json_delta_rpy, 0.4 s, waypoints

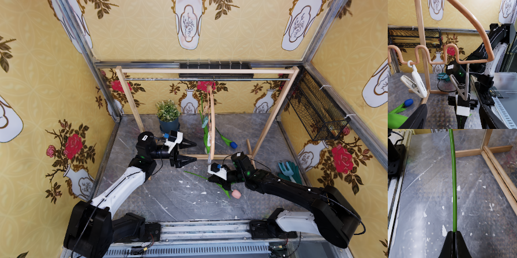R 198 -32 121, 14 82 -55, 99 -17 -1, 4. L 230 52 320, -2 -100 1, -100 2 4, 65. Camera -129 62 894, 64 -2 -77, -2 -100 1

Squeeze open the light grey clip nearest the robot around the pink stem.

{"right": {"position": {"x": 3.5, "y": 12.3, "z": 52.1}, "rotation": {"roll": 22.5, "pitch": -1.7, "yaw": -4.2}, "grip": 0.00}, "left": {"position": {"x": -0.1, "y": 0.0, "z": 0.2}, "rotation": {"roll": -0.1, "pitch": -0.2, "yaw": 0.0}, "grip": 0.72}}
